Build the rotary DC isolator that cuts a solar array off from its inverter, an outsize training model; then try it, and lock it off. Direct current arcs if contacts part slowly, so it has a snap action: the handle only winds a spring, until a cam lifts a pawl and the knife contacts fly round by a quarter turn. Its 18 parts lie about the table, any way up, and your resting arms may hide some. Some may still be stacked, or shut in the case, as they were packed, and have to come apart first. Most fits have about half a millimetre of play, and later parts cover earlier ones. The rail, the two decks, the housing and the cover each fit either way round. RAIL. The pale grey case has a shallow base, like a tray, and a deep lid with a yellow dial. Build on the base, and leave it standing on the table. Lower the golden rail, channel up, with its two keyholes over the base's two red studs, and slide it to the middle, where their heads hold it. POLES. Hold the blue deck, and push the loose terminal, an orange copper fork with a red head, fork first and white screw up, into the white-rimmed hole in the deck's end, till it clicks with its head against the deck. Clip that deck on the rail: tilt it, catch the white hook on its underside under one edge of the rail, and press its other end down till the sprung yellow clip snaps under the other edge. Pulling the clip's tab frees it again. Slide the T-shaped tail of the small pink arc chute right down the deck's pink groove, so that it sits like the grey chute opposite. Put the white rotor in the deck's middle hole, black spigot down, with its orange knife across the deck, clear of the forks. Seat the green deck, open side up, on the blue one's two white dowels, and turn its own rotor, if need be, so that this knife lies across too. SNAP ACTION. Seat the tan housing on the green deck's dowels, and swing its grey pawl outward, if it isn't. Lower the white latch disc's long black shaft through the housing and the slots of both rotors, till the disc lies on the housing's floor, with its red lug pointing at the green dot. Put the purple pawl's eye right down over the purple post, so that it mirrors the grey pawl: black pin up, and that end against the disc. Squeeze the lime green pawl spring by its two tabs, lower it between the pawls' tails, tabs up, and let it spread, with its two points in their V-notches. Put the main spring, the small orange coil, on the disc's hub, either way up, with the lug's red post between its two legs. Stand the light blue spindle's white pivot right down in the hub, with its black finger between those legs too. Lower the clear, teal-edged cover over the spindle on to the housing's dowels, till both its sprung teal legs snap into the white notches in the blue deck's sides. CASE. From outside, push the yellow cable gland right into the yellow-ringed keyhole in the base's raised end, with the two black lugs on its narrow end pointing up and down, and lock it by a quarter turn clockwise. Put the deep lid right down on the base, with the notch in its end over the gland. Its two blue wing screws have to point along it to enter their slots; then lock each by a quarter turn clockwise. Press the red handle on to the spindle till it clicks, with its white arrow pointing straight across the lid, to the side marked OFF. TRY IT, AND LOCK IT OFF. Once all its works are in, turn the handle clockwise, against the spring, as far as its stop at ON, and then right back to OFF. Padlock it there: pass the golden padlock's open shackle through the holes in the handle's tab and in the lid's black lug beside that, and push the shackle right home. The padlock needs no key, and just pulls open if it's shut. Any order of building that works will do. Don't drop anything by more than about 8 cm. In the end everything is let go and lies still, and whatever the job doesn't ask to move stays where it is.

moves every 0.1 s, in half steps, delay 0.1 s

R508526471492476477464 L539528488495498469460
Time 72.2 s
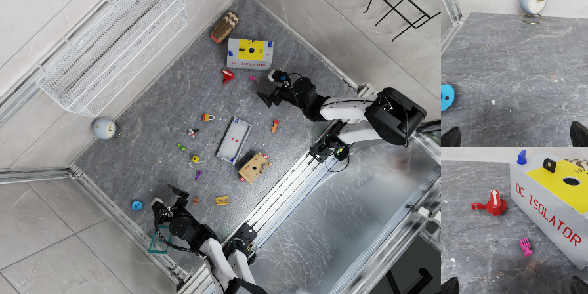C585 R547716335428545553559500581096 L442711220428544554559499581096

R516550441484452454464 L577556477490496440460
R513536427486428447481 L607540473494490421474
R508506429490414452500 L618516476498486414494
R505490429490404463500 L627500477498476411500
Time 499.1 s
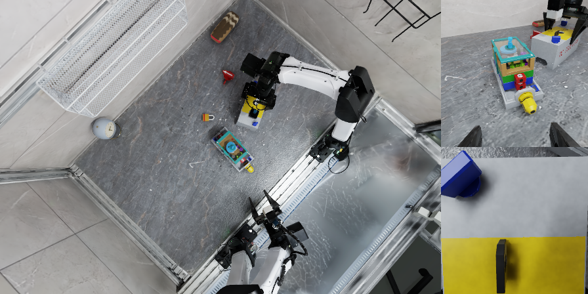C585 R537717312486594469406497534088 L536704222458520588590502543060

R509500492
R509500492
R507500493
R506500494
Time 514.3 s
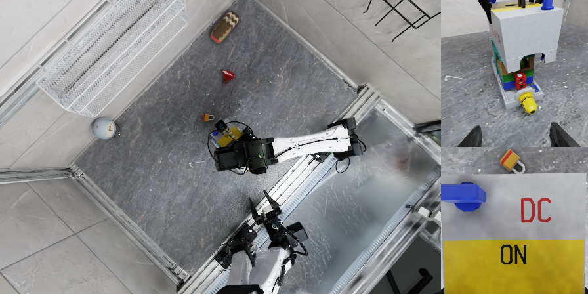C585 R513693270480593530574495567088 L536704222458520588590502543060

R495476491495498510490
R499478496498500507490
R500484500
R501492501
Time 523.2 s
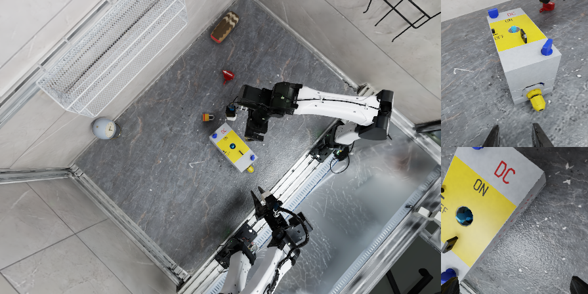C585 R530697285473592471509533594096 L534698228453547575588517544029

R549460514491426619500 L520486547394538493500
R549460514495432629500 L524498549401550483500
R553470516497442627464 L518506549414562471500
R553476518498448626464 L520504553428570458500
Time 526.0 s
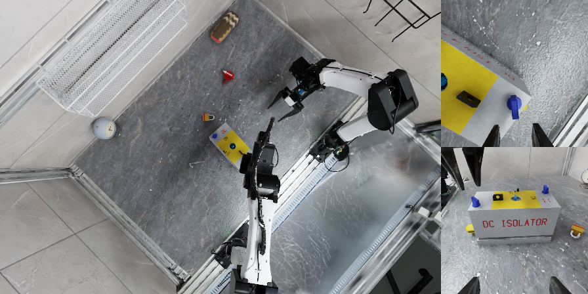C585 R552700298424523439437499578061 L532694255506596526598499479029

hold
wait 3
L500510506498492504500
L503520511496486507500
L503520511496486507500
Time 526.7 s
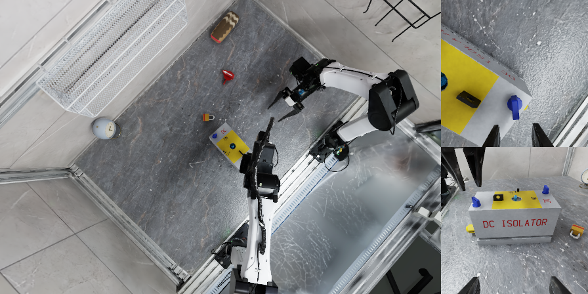C585 R552700298424523439437499578061 L531695255505597525598500480029

L502516514498488504500
L502506514504492502500
L504502516507494502500
L504508513504496502500
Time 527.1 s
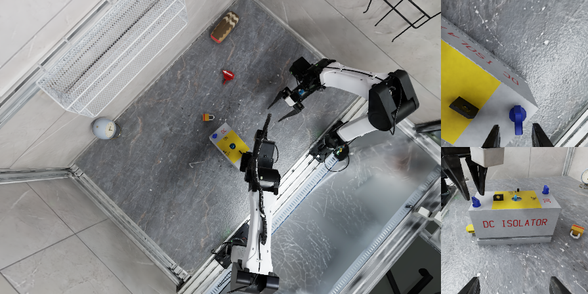C585 R552700298424523439437499578061 L531699257502597522599501485029

L503516509
L503522503
L503520500
L503512500
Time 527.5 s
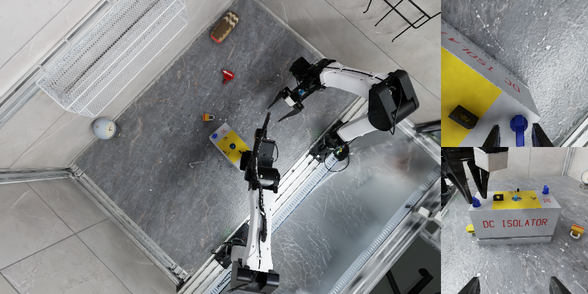C585 R552700298424523439437499578061 L531701258502597523599501486029

L503504503
hold
hold
hold
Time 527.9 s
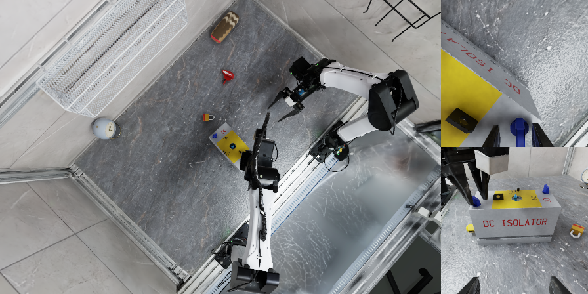C585 R552700298424523439437499578061 L531702258502597523599501486029

hold
hold
L500502497499500501494
L499502499500500500494
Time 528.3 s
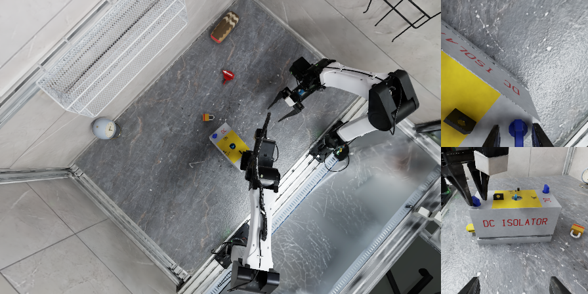C585 R553700298424523439437499578061 L532702258501597524599502486028

L499500499500500500488
L500500500500500500488
L500498500500500500490
L500498500500500500493
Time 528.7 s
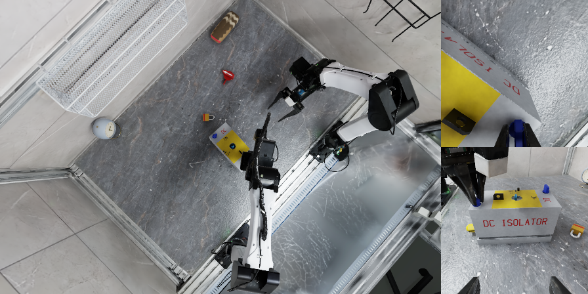C585 R553700298424523439437499578061 L532702258501597523599502486012

L499498501500500500494
L496498501500500500495
L497498500500500500495
L500498500500500500495
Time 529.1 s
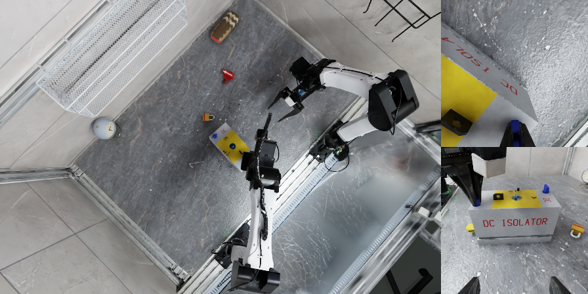C585 R553700298424523439437499578061 L532702258502597523599502486007

L500498500500500500504
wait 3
L497498500501474501500
L493496498506448503500
L492496497507430504500
L490498493508422503500
L492498491508418503500
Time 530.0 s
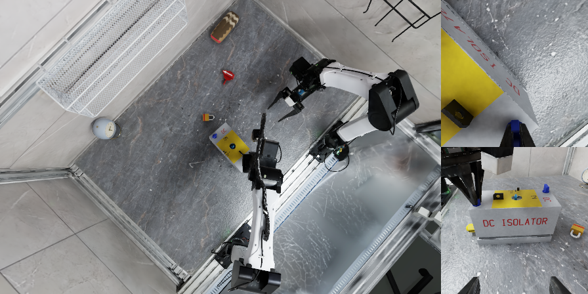C585 R553700298424523439437499578061 L532702258497597524600502507007

L492498488508416503500
L492498488508418503500
L495498491510420502500
L494496497510432502500
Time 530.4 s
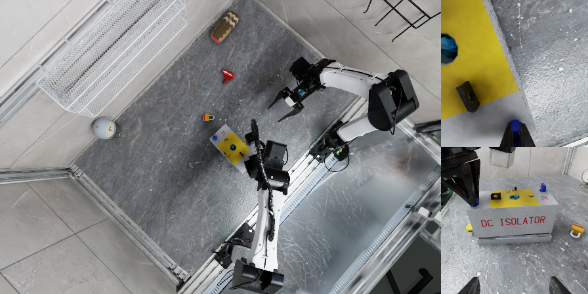C585 R553700298424523439437499578061 L533703256487596524590501543007

L497496500508442500500
L499500501507462502500
L499504501504476502500
L497506500503488503500
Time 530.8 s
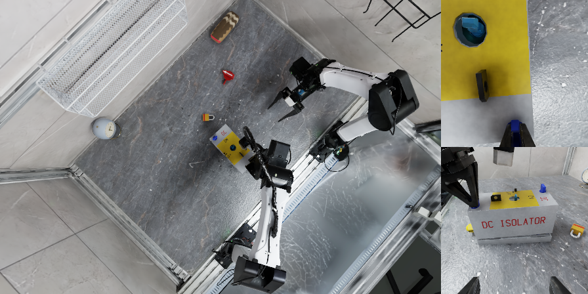C585 R553700298424523439437499578061 L533704256481596522576500565007

L497510497503494503500
L497510497
L497508497
L497506497
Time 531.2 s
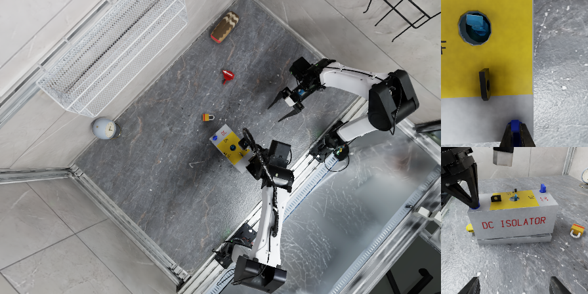C585 R553700298424523439437499578061 L533704256480595523574500567007

L497506497
L497506497
L497506497
L496506498
L499504499
L499504499
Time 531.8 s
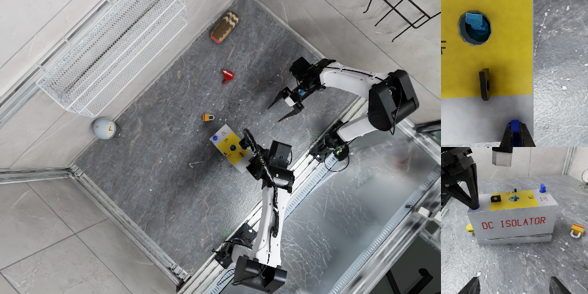C585 R553700298424523439437499578061 L533704256479595523574500567007

L500504497
L499504499
L499504499
L500504500
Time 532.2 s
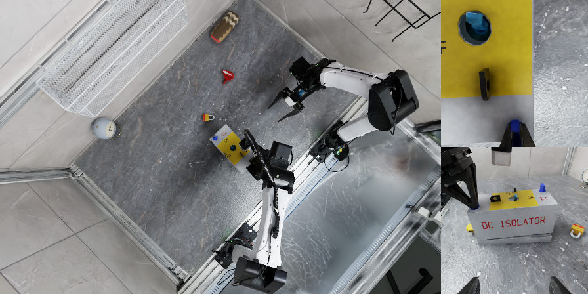C585 R553700298424523439437499578061 L533704256479595524574500567007

L500504500
L500504500
L500504500
L500504500497498500522
L500504500497498500522
L500502497497500500514
L500496497
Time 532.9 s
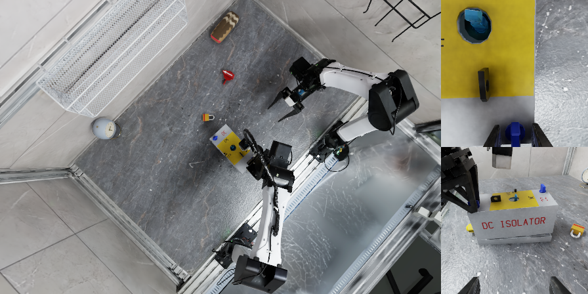C585 R553700298424523439437499578061 L533706256479595523574500568028

L501494499
L500494497
L500484489497502500500
L501474480493500501500
L508454482494504500500
L515436486499508499500
L510436499500520494500
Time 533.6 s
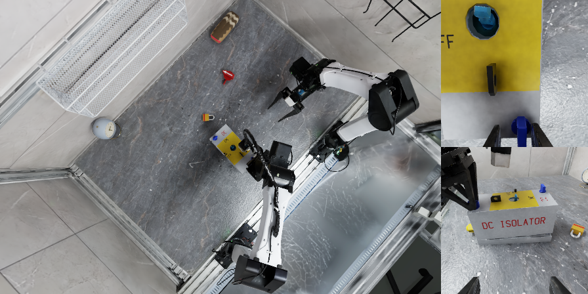C585 R553700298424523439437499578061 L533704255478595520573502568028

L504446502499530493500
L486454502495556489500
L469456508492576488500
L441448525495602486500
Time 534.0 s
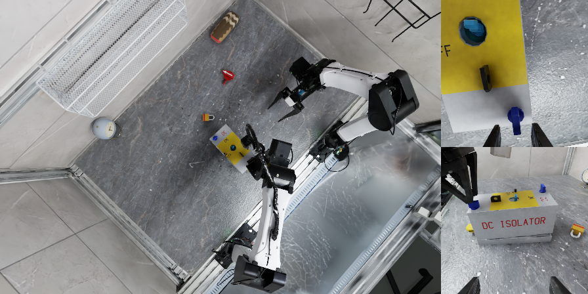C585 R553700298424523439437499578061 L532700256484597520582502557028

L430442542502624484500
L419444557513640488500
L416458563520650492500
L424482556526648498500
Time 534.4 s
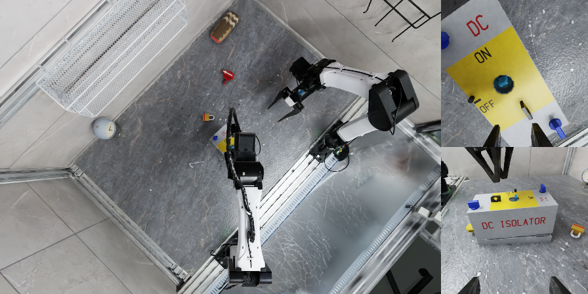C585 R553700298424523439437499578061 L515693262500597524599496513028

L429492550531644501500
L439492544534628501500
L451484544538614500500
L468482542537592501500
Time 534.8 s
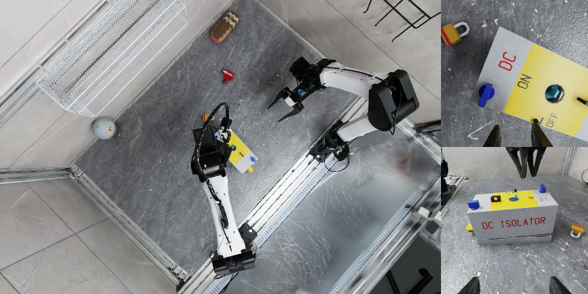C585 R553700298424523439437499578061 L499695269516595527590497457028

L476482536533574499500
L494488525524552499500
L504496518517536498500
L512494510513524496500
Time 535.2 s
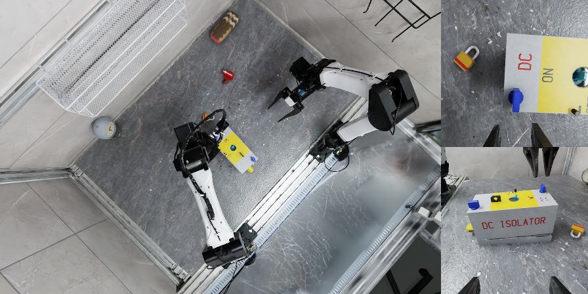C585 R553700298424523439437499578061 L492696273524592531573504431028

L514490512510516493500
L512492510509512495500
L511492509507508493500
L510490510507506493500
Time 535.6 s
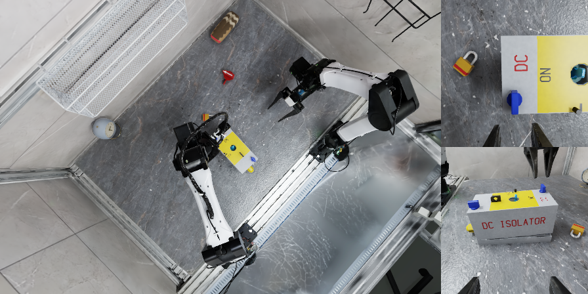C585 R553700298424523439437499578061 L492696273526592531568506427028

L510490510507506493500
L508492509506506494500
L504492507506504497500
L503492506
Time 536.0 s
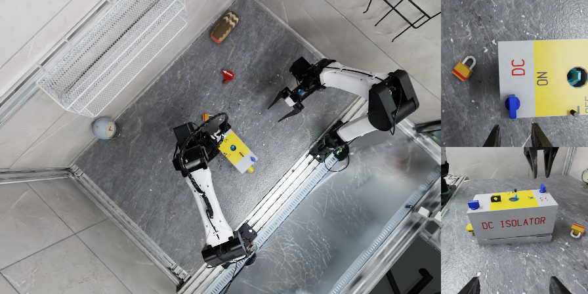C585 R553700298424523439437499578061 L494696273529590532567505426028

L500492506
L498492504
L497494503
L497494503
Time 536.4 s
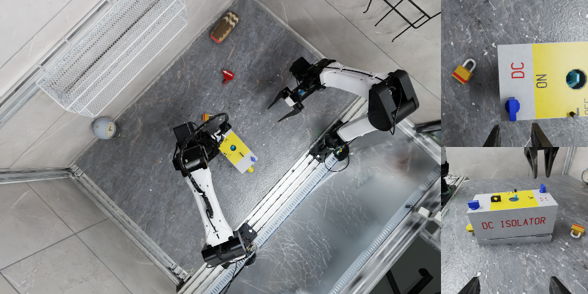C585 R553700298424523439437499578061 L494695274530590532566505425028

L499496501
L499496501
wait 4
L506508506497502503500
L510514510496506504500
L511518512494506506500
L510530507493506504500
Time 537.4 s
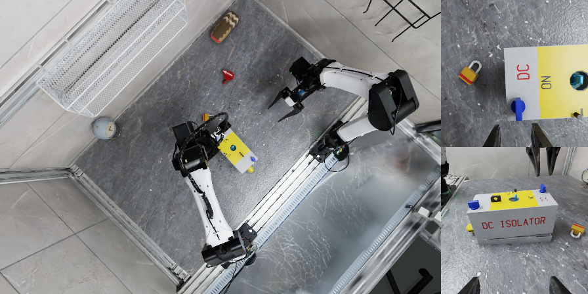C585 R553700298424523439437499578061 L493694275529589534566508425028

L513538502491506503500
L510536502493504504500
L508538500493502504500
L510542499491502503500
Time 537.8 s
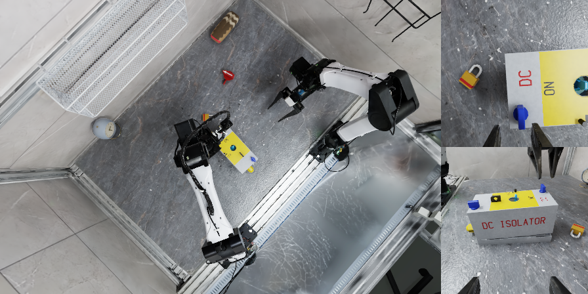C585 R553700298424523439437499578061 L494695277529589534565508424028

L511548497489502503500
L510544496489502503500
L507540493490500501500
L506534492490500501500
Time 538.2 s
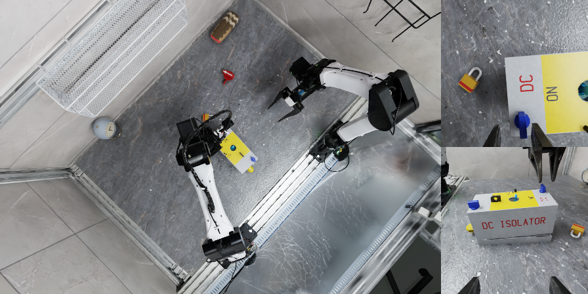C585 R553700298424523439437499578061 L495697278529590534564508423028

L505532490490500501500
L505528490491500503500
L504528493491500503500
L504524493491500503500
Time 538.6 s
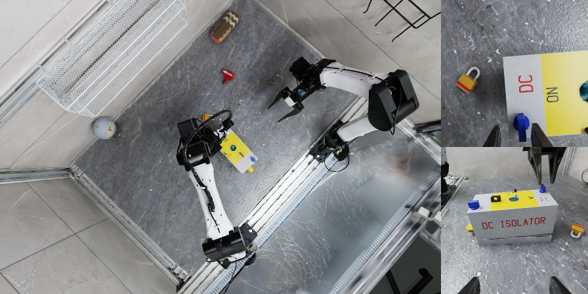C585 R553700298424523439437499578061 L495699277529590533564508423028

L504516496
L502510496
L499506496
hold
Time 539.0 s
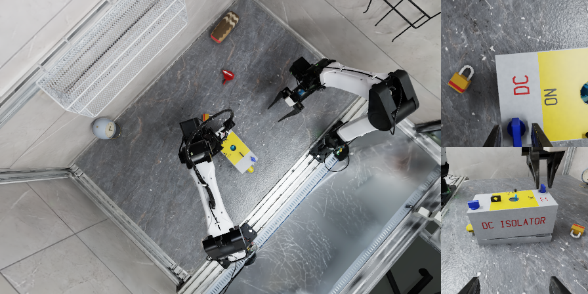C585 R553700298424523439437499578061 L496701277528591530563506423028

hold
L500500500500500497494
L500498500500500497494
L500500500499500499488
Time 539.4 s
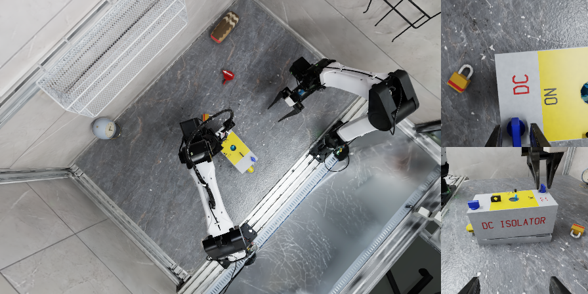C585 R553700298424523439437499578061 L496701277528591530563506423024

L501498501501500499488
L501496501501500499490
L500496500501500499493
L503494500501500499495
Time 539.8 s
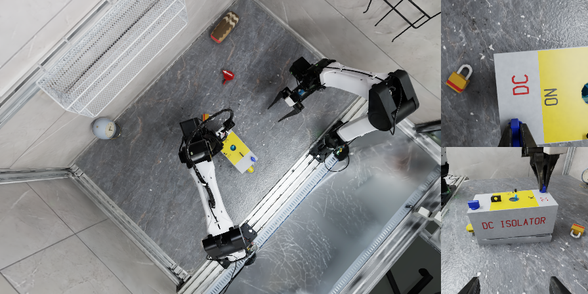C585 R553700298424523439437499578061 L496702277528591529564505423008

L503496500501502499495
L503496500500502500495
L501496499501502501495
L500496497501502501504
